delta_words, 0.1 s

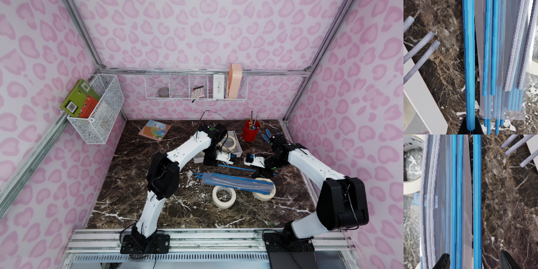R 261 758 392, -49 87 8, 16 1 99, 45. L 61 751 429, 15 99 -3, -18 0 -98, 2. Camera 871, 0 77 64, 100 0 0

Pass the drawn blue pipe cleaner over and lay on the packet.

R close 45 L left 2 tipaway 0 close 2
